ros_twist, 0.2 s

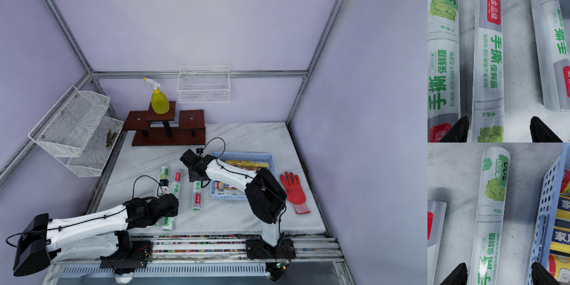R 309 -7 109, 43 8 -90, 11 -99 -4, 62. L 173 129 95, 55 -11 -83, -7 -99 9, 62. Camera -119 -71 884, 63 0 -78, -1 -100 -1

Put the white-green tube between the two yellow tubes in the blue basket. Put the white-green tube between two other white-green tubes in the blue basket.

right_twist: {linear: {x: -0.007, y: 0.031, z: -0.019}, angular: {x: 0.03, y: -0.02, z: -0.06}}
right_gripper: {position: 0.063}
left_twist: {linear: {x: 0.000, y: 0.003, z: 0.002}, angular: {x: 0.00, y: 0.00, z: 0.00}}
left_gripper: {position: 0.063}
